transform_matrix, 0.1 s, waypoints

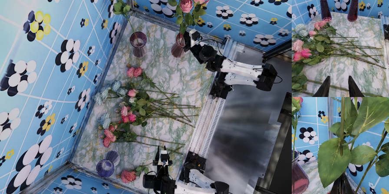R 360 -414 286, 82 -57 -4, -57 -82 6, 3. L 245 216 220, 30 -83 -47, -94 -34 0, 29. Camera 405 40 1210, 2 -6 -100, -93 -36 0
right matrix: 0.071 -0.570 0.819 0.360 0.024 -0.819 -0.573 -0.414 0.997 0.060 -0.045 0.286; gripper: 0.003
left matrix: 0.161 -0.939 0.303 0.245 -0.438 -0.343 -0.831 0.216 0.884 0.001 -0.467 0.220; gripper: 0.029

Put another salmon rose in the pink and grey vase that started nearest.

right matrix: 0.048 -0.571 0.819 0.361 0.026 -0.819 -0.573 -0.415 0.999 0.049 -0.024 0.279; gripper: 0.000
left matrix: 0.168 -0.939 0.300 0.244 -0.442 -0.344 -0.828 0.215 0.881 0.006 -0.473 0.220; gripper: 0.030
